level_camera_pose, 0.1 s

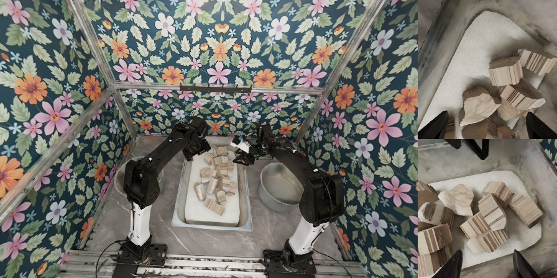R 150 661 509, -67 70 25, 33 -3 95, 53. L -39 674 534, 20 94 29, 86 -30 40, 82. Camera 865, 1 72 69, 100 -1 0
R537665377433570525533497595053 L490669383520594529586470540082

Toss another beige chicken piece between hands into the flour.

R538663375431568525533498595054 L496672387514594531579471554083
